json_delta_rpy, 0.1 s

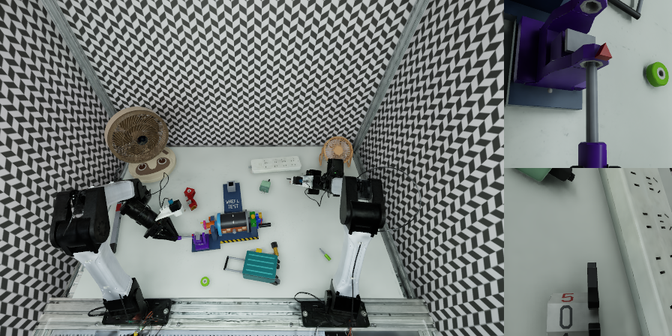R 500 -254 42, 54 63 -55, 77 -11 62, 4. L 223 226 80, -30 -70 -64, -85 -11 52, 12. Camera -114 -60 871, 64 1 -77, 1 -100 -1

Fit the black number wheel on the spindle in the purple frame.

{"right": {"position": {"x": 1.6, "y": 2.8, "z": 23.0}, "rotation": {"roll": 0.0, "pitch": 0.4, "yaw": -0.3}, "grip": 0.00}, "left": {"grip": 0.00}}
